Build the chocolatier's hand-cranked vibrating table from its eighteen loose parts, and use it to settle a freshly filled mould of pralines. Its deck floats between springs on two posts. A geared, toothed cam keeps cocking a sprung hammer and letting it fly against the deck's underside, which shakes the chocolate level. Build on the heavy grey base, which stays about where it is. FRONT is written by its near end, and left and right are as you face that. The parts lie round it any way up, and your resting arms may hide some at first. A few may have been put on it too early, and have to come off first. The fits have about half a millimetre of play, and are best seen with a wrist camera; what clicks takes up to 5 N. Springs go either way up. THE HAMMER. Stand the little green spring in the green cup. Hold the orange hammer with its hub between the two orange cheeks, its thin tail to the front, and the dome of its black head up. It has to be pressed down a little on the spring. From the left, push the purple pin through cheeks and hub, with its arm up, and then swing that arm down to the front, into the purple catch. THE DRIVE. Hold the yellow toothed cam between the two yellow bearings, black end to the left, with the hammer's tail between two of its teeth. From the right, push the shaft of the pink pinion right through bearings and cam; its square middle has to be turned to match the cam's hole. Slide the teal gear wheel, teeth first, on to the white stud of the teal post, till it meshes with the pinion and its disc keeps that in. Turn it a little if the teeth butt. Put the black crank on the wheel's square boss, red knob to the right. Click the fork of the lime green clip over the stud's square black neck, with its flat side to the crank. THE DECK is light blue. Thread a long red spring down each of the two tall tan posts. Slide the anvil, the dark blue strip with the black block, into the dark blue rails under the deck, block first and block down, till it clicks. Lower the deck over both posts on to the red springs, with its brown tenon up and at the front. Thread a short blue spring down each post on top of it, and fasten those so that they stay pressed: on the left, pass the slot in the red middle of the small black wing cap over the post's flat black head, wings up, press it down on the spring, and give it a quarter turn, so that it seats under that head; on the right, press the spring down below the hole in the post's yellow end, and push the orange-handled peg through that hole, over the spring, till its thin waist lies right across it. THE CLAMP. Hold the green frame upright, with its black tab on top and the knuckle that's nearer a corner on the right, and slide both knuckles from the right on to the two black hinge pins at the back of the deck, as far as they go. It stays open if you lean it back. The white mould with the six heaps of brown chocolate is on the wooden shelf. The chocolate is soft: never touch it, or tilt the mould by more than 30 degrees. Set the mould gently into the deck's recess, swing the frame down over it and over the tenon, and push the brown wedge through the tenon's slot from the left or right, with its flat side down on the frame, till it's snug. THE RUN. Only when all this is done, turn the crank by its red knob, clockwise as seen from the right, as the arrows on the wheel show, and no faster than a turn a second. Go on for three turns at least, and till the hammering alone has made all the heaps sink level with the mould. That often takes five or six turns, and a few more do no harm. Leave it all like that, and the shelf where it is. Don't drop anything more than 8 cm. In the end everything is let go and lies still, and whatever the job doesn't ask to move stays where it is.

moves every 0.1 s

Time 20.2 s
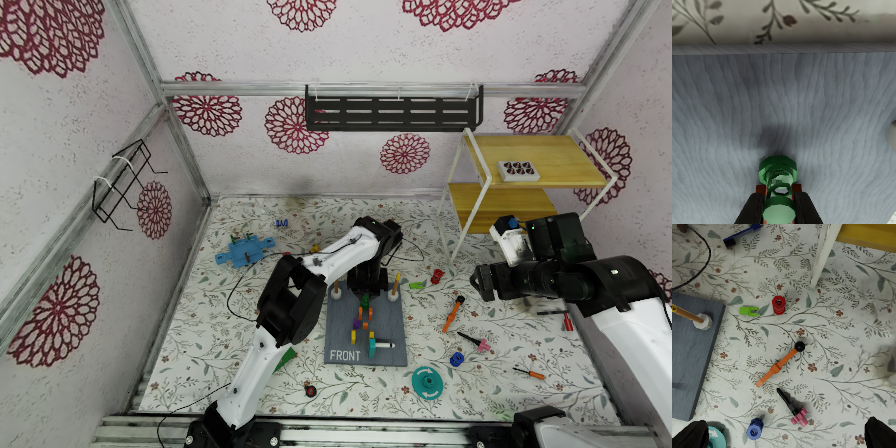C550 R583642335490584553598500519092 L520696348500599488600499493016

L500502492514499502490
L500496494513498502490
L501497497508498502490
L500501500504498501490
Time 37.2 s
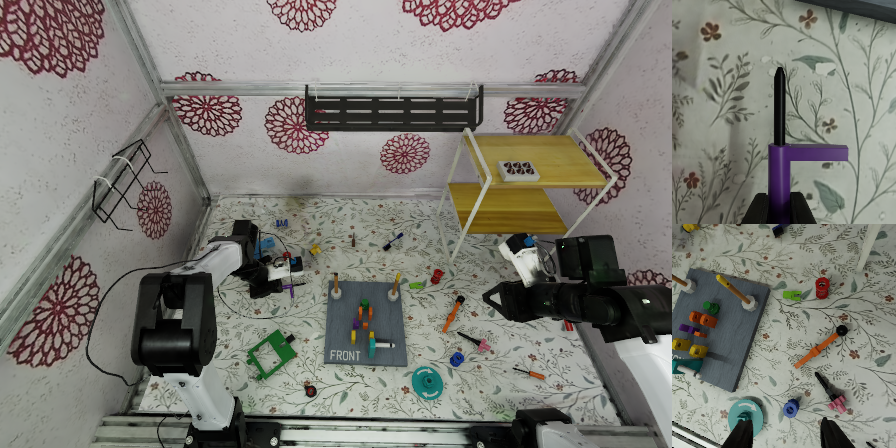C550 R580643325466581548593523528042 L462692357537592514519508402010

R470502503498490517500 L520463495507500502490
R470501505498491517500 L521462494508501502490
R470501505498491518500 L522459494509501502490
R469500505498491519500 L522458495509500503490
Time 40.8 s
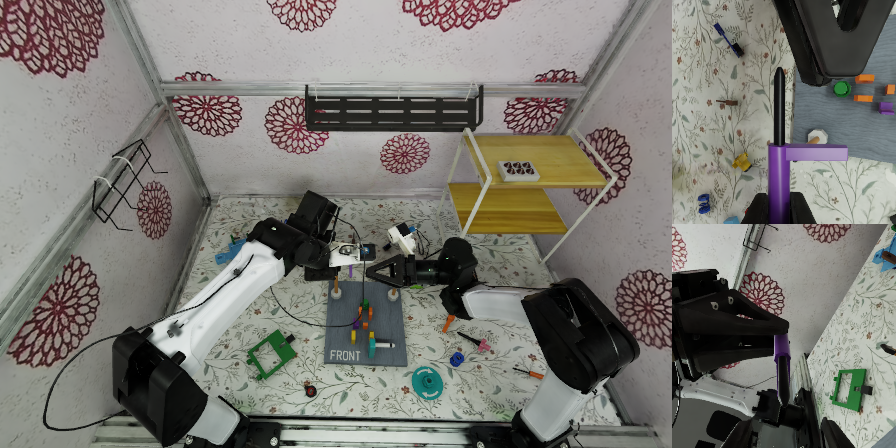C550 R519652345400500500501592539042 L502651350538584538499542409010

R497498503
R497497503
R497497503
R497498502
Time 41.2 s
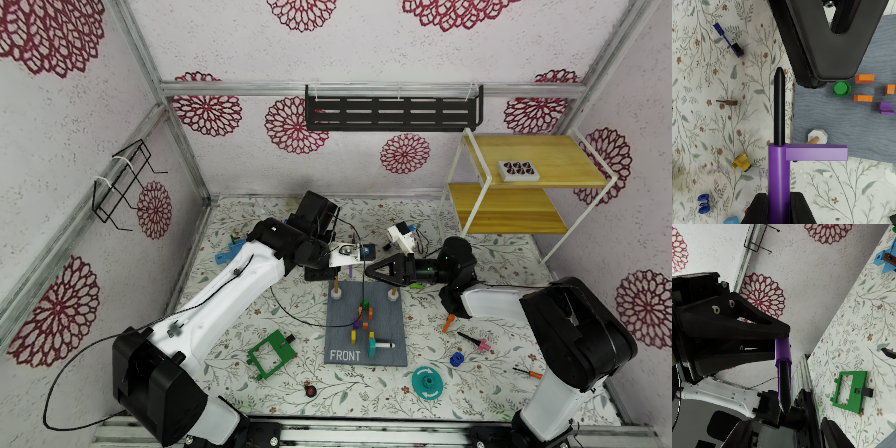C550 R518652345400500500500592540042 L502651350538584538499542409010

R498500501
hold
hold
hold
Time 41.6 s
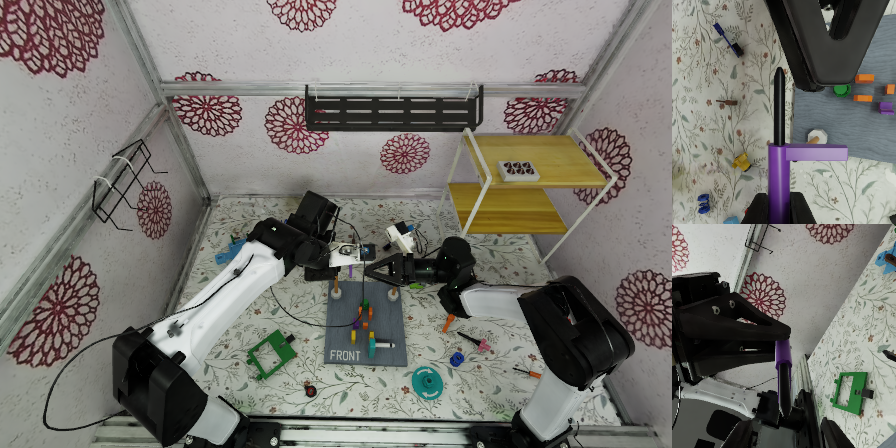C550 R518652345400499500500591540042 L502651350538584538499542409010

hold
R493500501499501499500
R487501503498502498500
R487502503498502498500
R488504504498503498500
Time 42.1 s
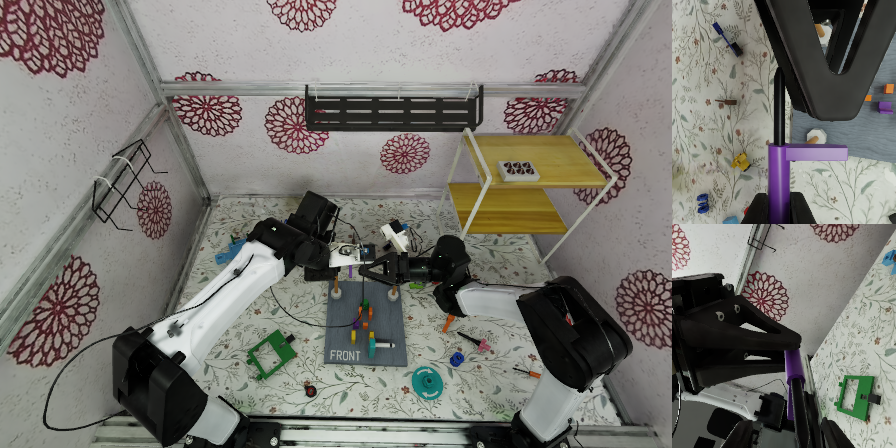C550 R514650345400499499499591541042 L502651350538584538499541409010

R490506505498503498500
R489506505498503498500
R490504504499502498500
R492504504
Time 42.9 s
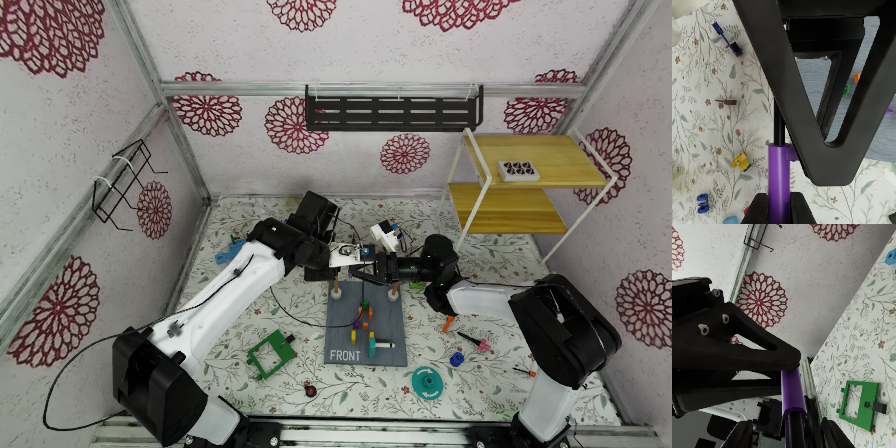C550 R509651345400500499500592540042 L502651350538584538499541409010

R498503502
R500503503
R500503503
R500503503
R500503503
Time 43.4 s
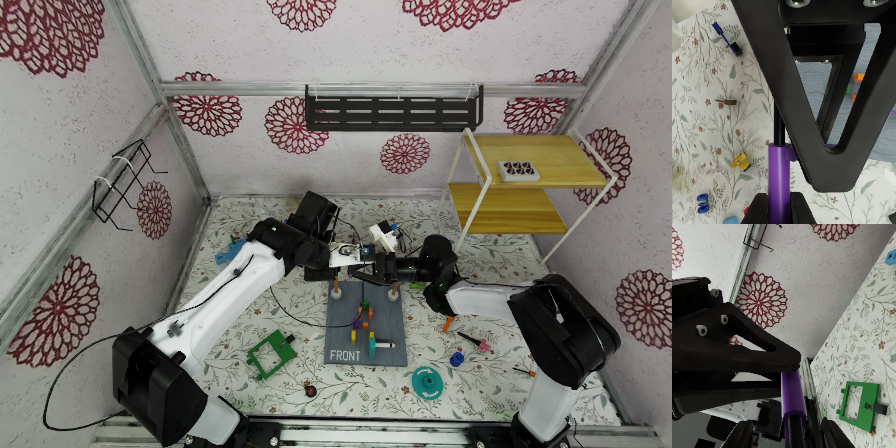C550 R508651345400500499500592540042 L502651350538584538499541409010

R500503502
R500502502
hold
hold
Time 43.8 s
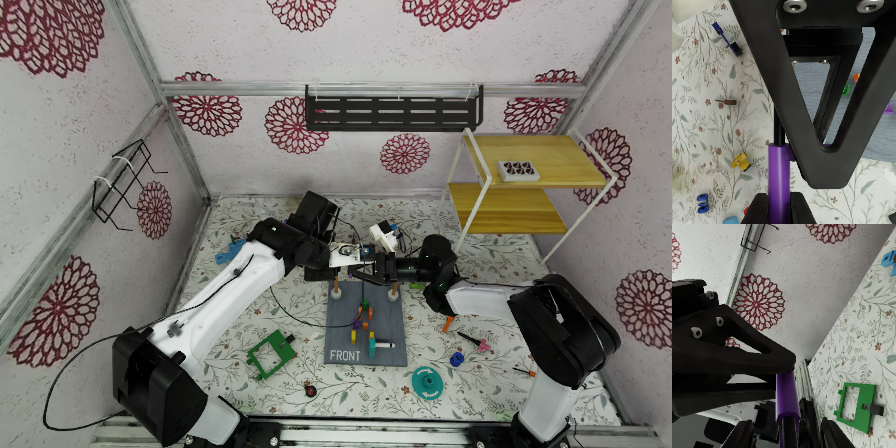C550 R508651346400501500501592540042 L502651350538584538499541409010

hold
hold
hold
hold
R500500500500500500460
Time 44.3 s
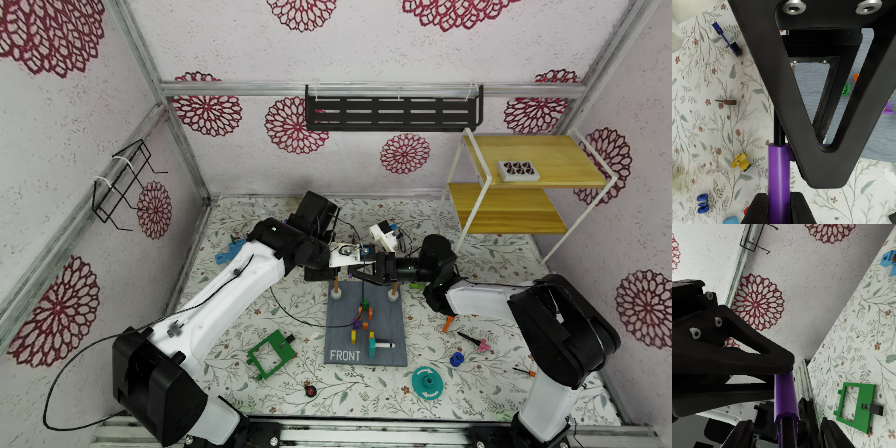C550 R508651346400501500501592540030 L502651350538584538499541409010

R500500499500500500460
R500500500500500500482
R500499499500500500492
R500499499500500500492
R500499499500500500492
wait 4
L500500500500500500514
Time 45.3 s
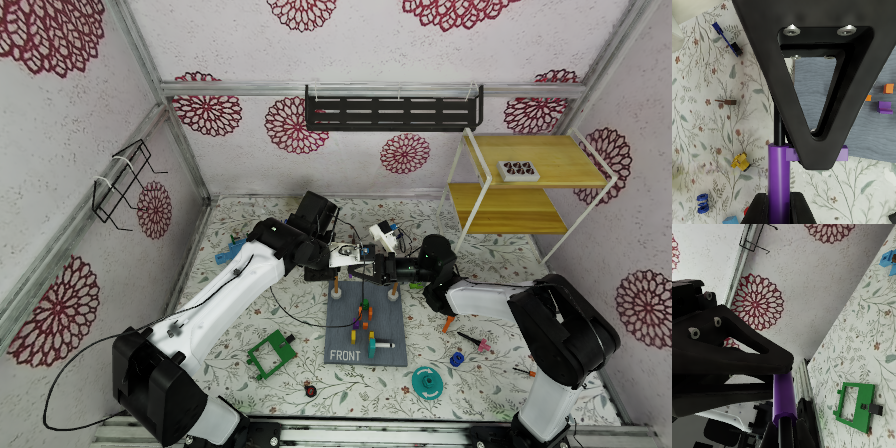C550 R508652346400501500501592540009 L502651350538584538499541409011

L500500500500500500512
L500500500500500500510
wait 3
L497494498
L493487496
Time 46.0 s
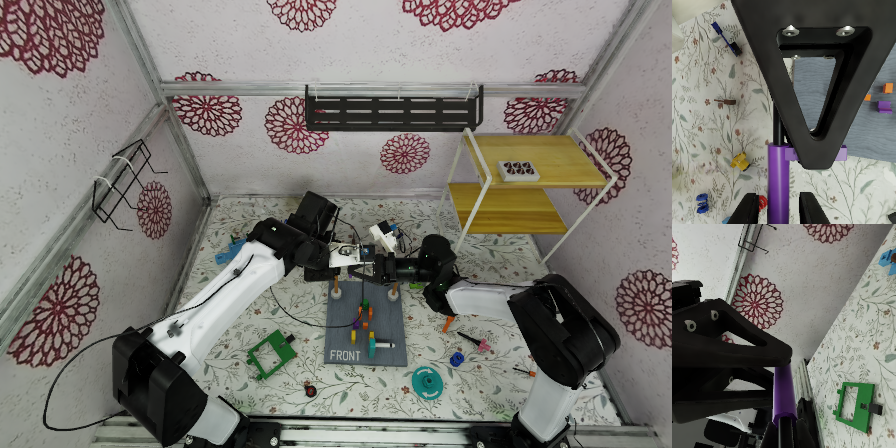C550 R508652346400501501501592540009 L502651349538585537499541409022

L490479492
L488469489
L489466490502499498500
L490469490502499498500
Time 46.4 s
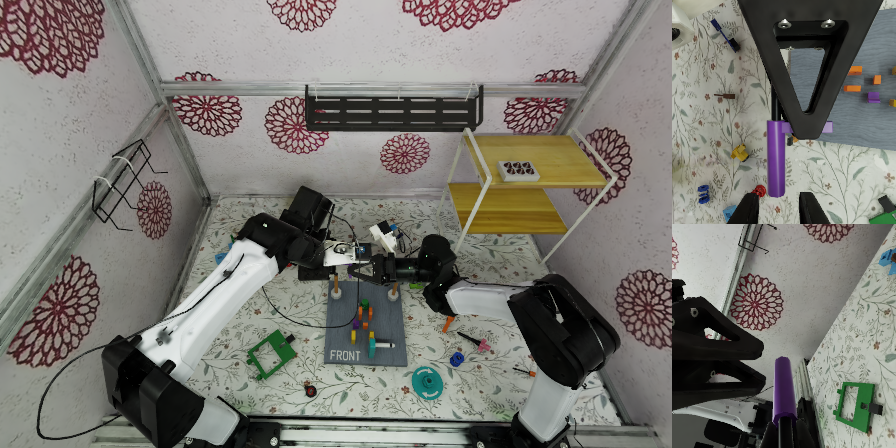C550 R508652346400501500501592540009 L499646347537585537498540408022

L494479493
L496487496
L497490498
L498489500
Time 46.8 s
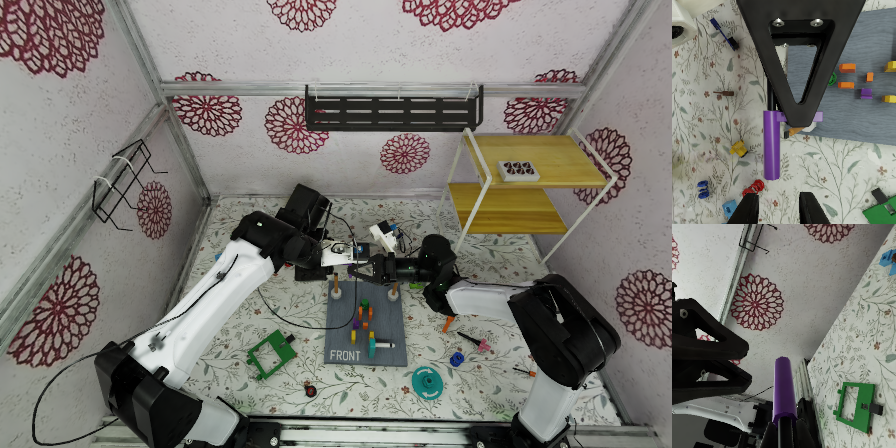C550 R508652346400501500501592540009 L498644345537586536498539408022

L499488501
L499488501502500498500
L500490501502500498500
L500493500
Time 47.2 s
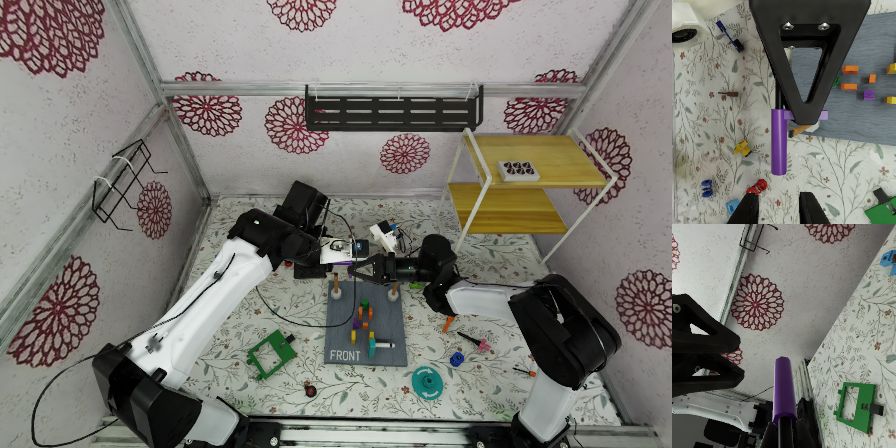C550 R508651346400501500501592540009 L498642346538585537499540408022

L500497499
L500498500
hold
hold
hold
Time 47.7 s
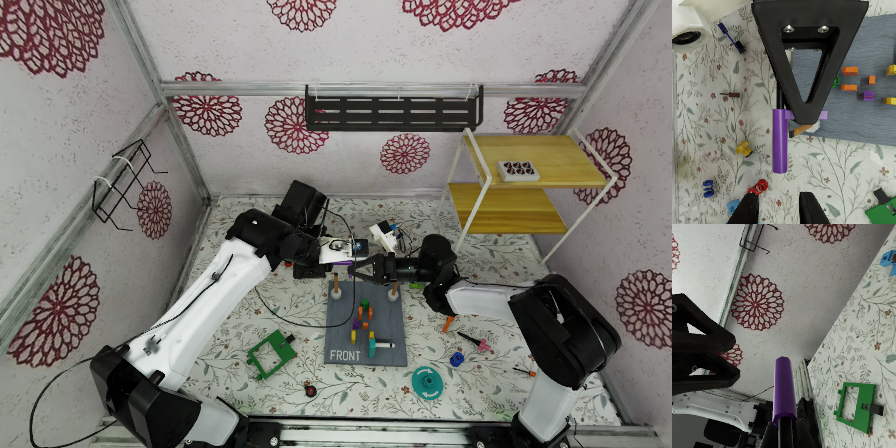C550 R508651346400501500501592540009 L498641346538585537499541409022

R500501501499499500492 L504497503505504494521
R499502501499499499492 L508494506509508488521
R498502501498498499492 L507496505513512484512
R498502501498498498493 L506500504515515483500
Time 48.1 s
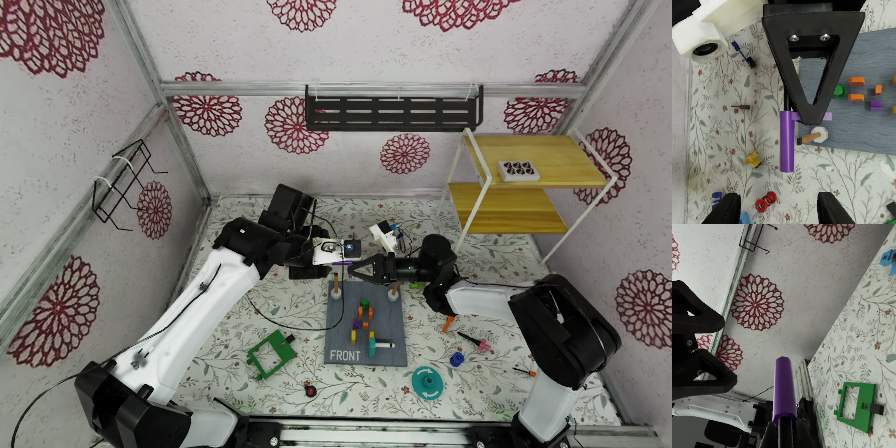C550 R508652346400501500501592539009 L497640346549578540499547412042

R498502501 L505503504516517482500
R498501502 L505502505518518482500
R498499502 L506501505519519482500
R498498502 L507500504520520482500
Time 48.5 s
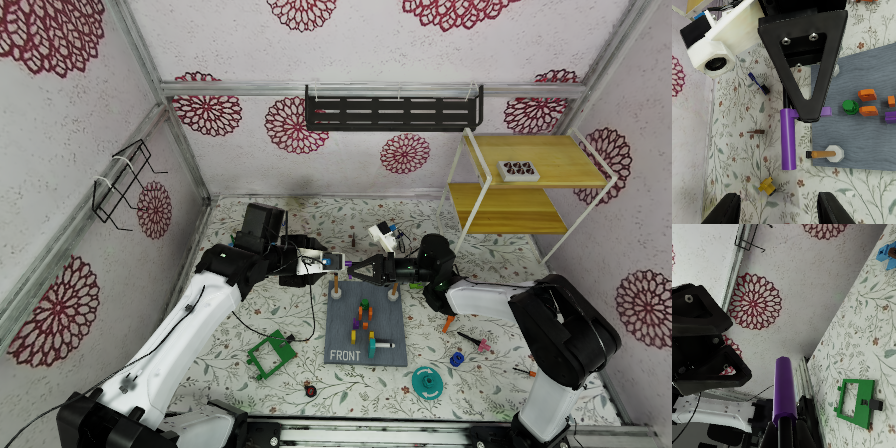C550 R508652346400503500502593537009 L495643346566562542497558419042

R498498502 L506499503520521482500
L504500501520521482500
R500502500 L504500499521521482500
R500503500 L503500497521521482500
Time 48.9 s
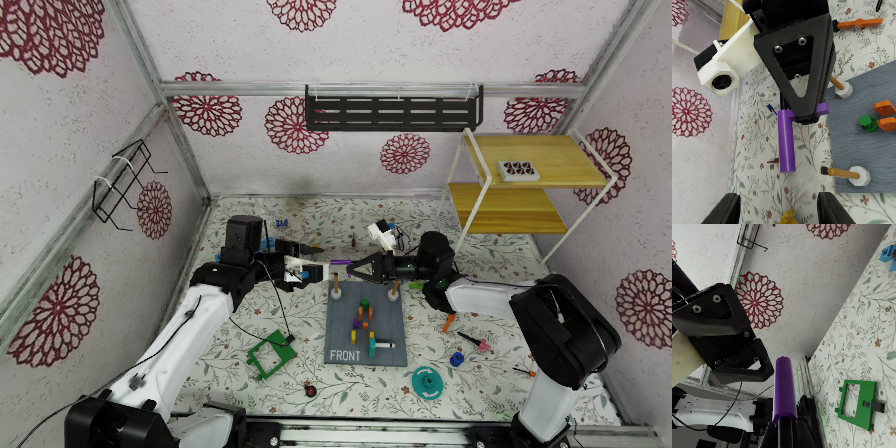C550 R508651346400503499502592538009 L493645347581543539496570429042

R500503501 L503500496519519483500
R500502501 L502499497517516486500
R500502501 L503502498512513489500
R500502501 L503507499507509493500
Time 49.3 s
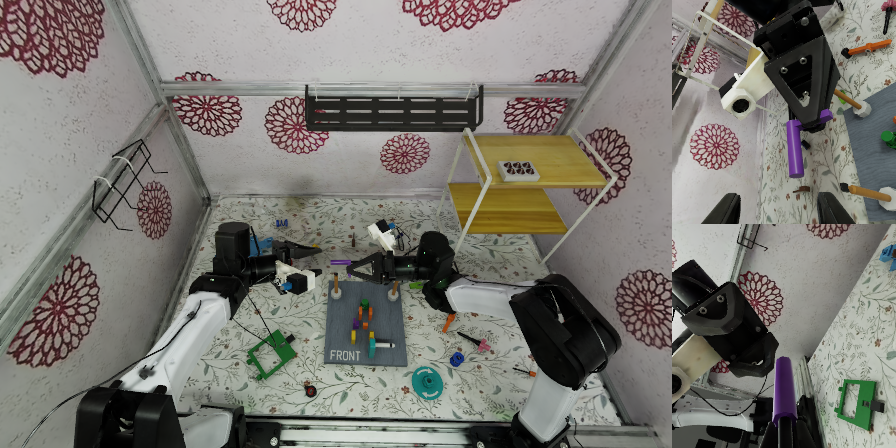C550 R508651346400503499502592539009 L492644347591526533498581441042

R500502501 L502512499502506496500
R500502501 L500516499499504497500
R500502501 L499518500497502498500
R500502501 L499518500496501499500
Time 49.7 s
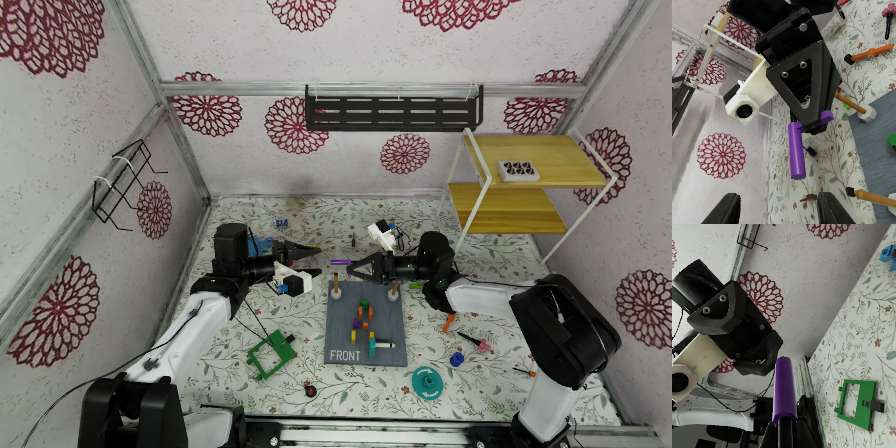C550 R508651346400503499502592538009 L492644347593522531499583444042

R500502501 L501516500496501499500
L501515499496501500500
L501515499496501500500
L501515499496501500500
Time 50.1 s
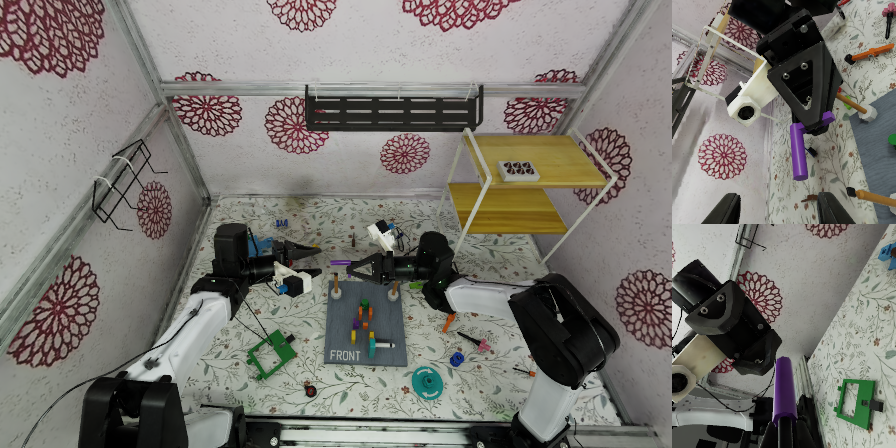C550 R507652346400503499502592538009 L492644347593522531499583445042

L501515499495501500500
L500514499496500500500
L500508499
L500503500
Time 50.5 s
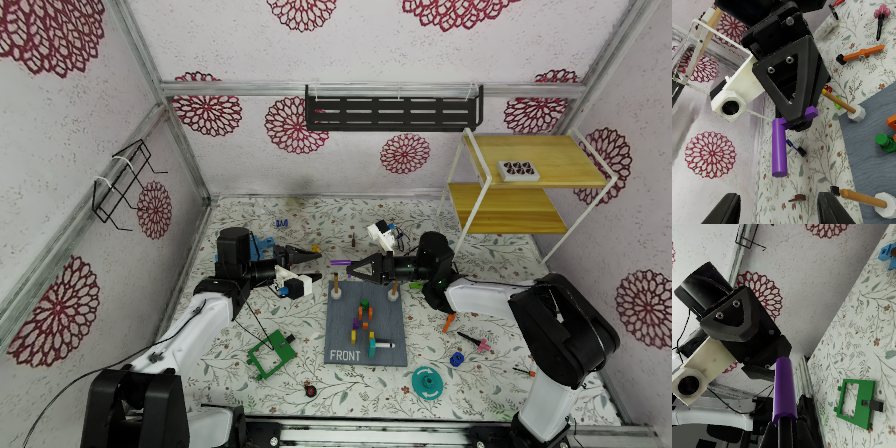C550 R507652346400503499502592538009 L492648347593523529498581441042

hold
hold
hold
hold
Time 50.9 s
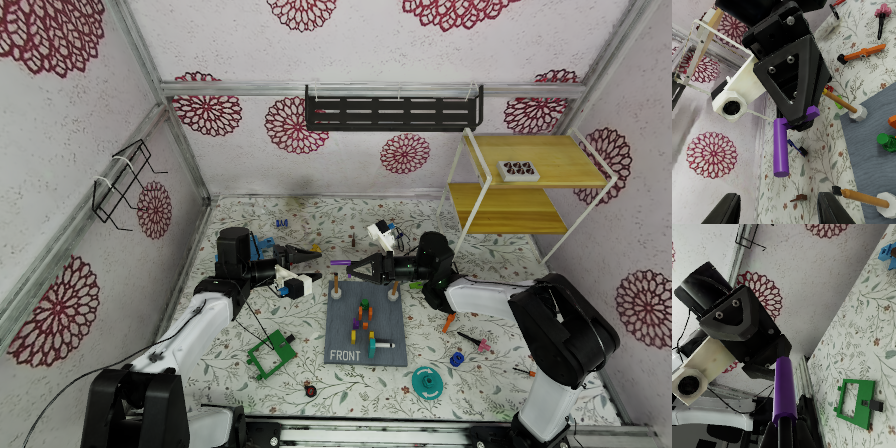C550 R507652346400503499502592538009 L492648347593523530498581442042

L505500503501500499500
L510500507503499499500
L515502508
L516503508
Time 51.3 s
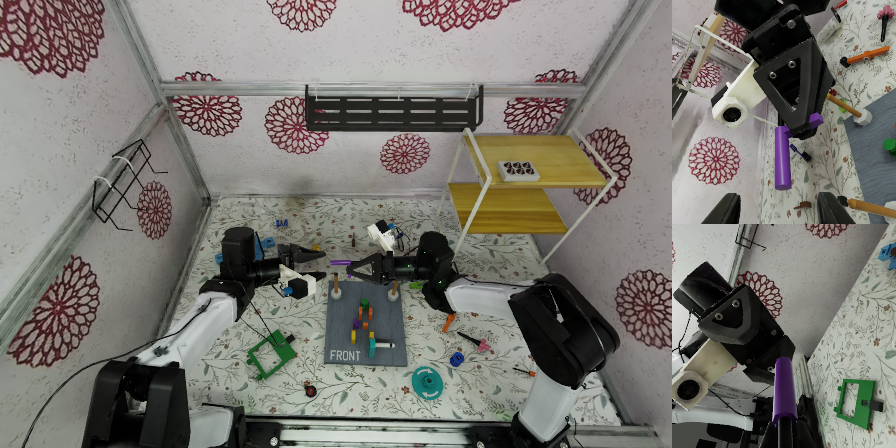C550 R507652346400503499502592538009 L495648347594521528499582444042

L511502509500496500500
L508503509500496500500
L507503508499496500500
L508505507499497500500
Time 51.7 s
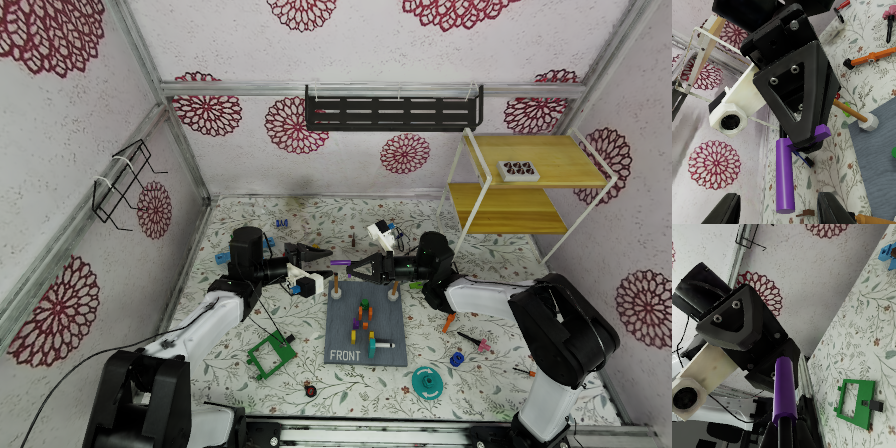C550 R507652346400503499502592538009 L499649349594520529499583444042

L507504506498497500500
L507505505498497500500
L507505503497498501500
L505504503498498501500
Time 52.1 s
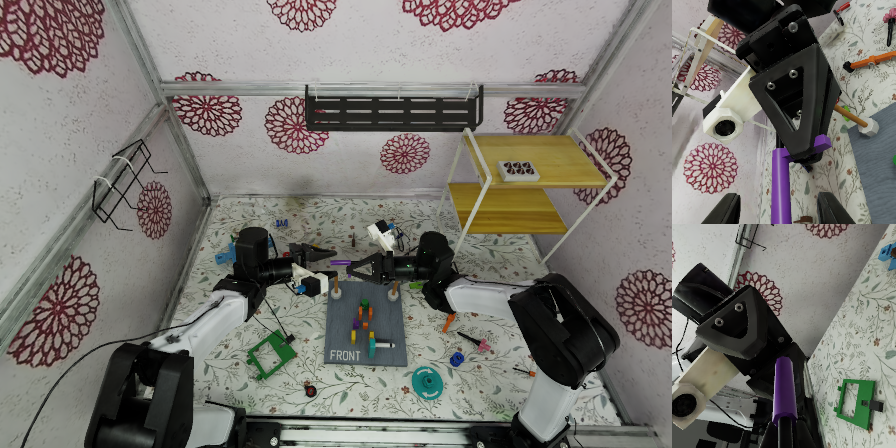C550 R507652346400503499502592538009 L501650349594520528499582443042

L502503503498497501500
L500502504499497501500
L500502504499497501500
L500502503499497501500
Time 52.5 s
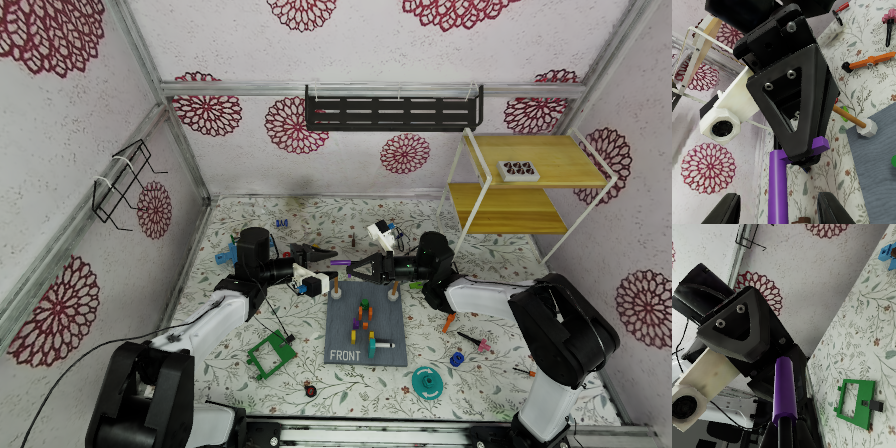C550 R507652346400503499502592538009 L501650349594521528499582442042

L500502503499497501500
L500501503
hold
hold
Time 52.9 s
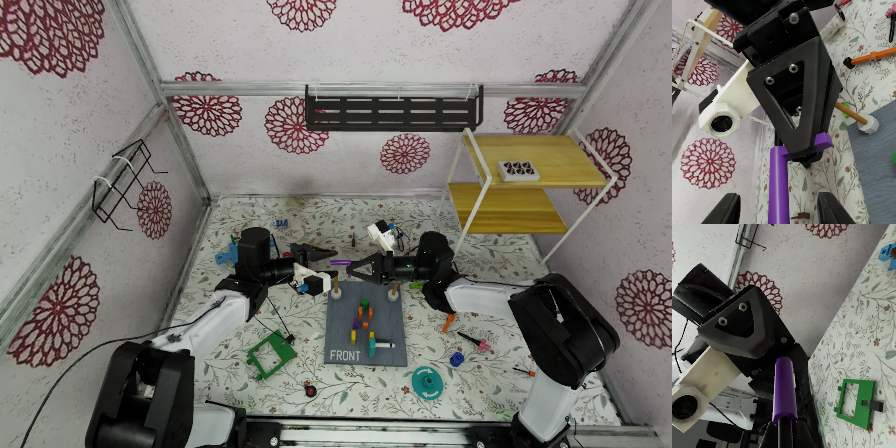C550 R507652346400503499502592538009 L501651350593522530500581442042

hold
hold
hold
L501500499500501500460
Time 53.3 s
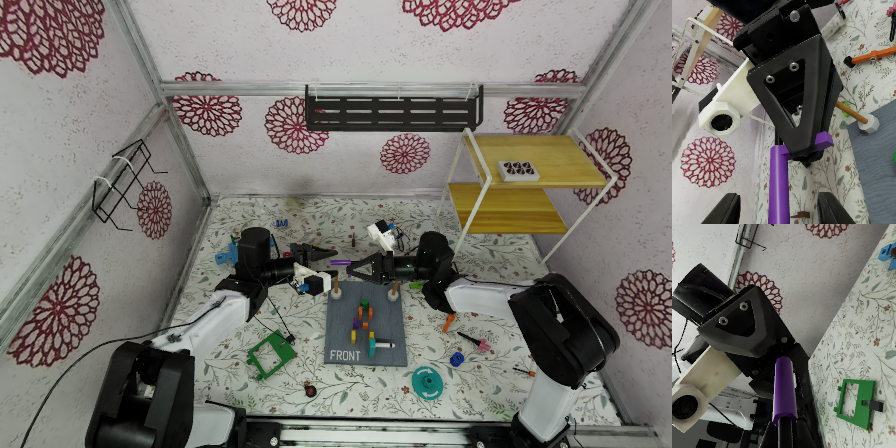C550 R507652346400503499502592538009 L501651350593522530500581442032

L500500499500500500460
L500500499500500500479
L500499499500500500491
L500500499500500500491
L500500499500500500491
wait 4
R500500499500500500514
